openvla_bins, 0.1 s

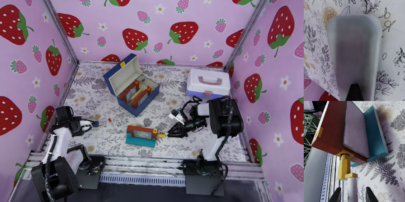R 98 179 893, -89 42 18, 11 -19 98, 33. L -402 139 936, -9 8 99, 10 99 -7, 0. Camera 911, 1 -56 -83

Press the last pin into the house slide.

128 128 128 128 128 128 88 128 125 122 126 128 127 0
